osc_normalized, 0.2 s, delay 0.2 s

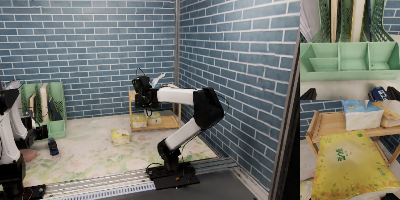R 279 -265 238, 90 -24 -37, -25 -97 0, 70. L 367 314 105, 97 7 -22, 8 -100 1, 93. Camera -765 -41 581, 93 -21 -30, -23 -97 -1

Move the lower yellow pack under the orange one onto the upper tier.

[0.161, 0.085, 0.042, 0.006, 0.003, 0.064, -0.03, 0.000, 0.000, 0.000, 0.000, 0.000, 0.000, -1.00]
